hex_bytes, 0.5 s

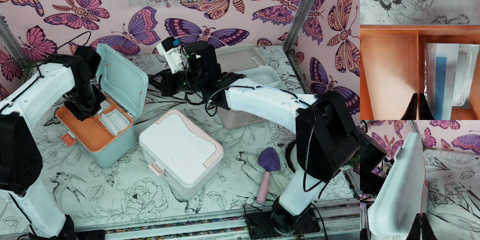R -81 549 506, -86 36 37, 51 47 72, 0. L -284 657 461, -15 98 14, 69 0 73, 2. Camera 782, 0 83 56, 100 0 0

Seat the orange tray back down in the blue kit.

8276468228208127D7FFF800800800800800800FFF
